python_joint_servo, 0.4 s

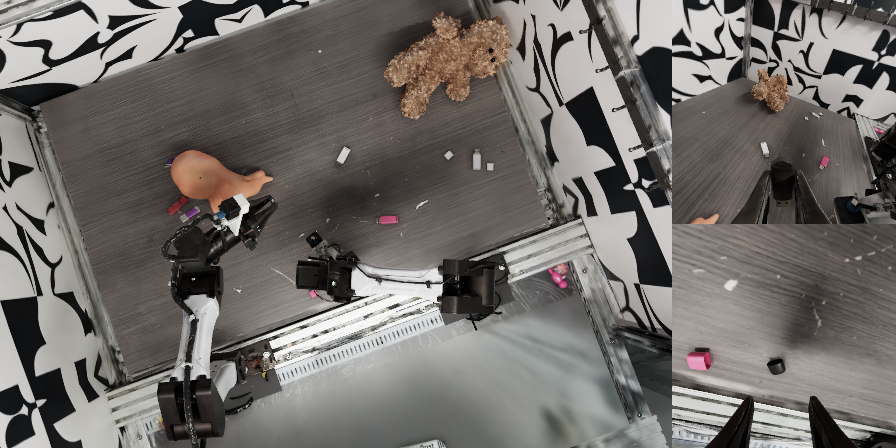R joints 67 101 70 -60 0 49, 118 -21 59, -2 0 -100, 32 -95 0, 41. L joints -14 81 42 26 56 -2, 315 72 227, 29 -95 -15, -92 -32 23, 17. Camera 172 -28 1389, 5 -1 -100, -34 -94 0
right.servo_j([1.165, 1.759, 1.226, -1.043, -0.005, 0.851])
right.gripper.move(0.041)
left.servo_j([-0.252, 1.411, 0.731, 0.459, 0.982, -0.028])
left.gripper.move(0.017)

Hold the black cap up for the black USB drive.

right.servo_j([1.190, 1.772, 1.184, -0.982, 0.002, 0.902])
left.servo_j([-0.249, 1.383, 0.736, 0.536, 1.028, -0.045])
left.gripper.move(0.010)
